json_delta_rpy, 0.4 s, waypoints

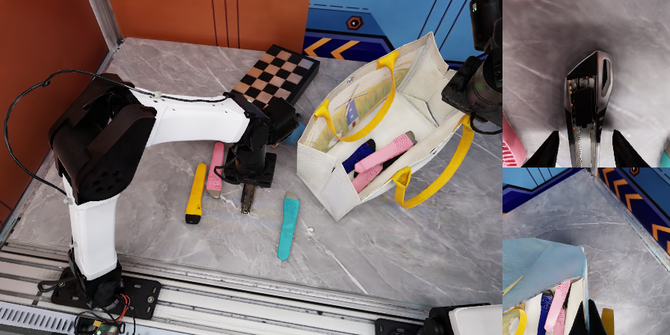R 332 -299 281, 53 -31 -79, -55 -83 -5, 4. L 285 68 24, 13 0 -99, -3 -100 0, 53. Camera -120 3 687, 55 9 -83, 16 -99 0

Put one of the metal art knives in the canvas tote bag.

{"right": {"rotation": {"roll": 0.0, "pitch": 0.0, "yaw": -0.1}, "grip": 0.00}, "left": {"position": {"x": -3.6, "y": 2.7, "z": -6.6}, "rotation": {"roll": -0.1, "pitch": 0.1, "yaw": -0.8}}}
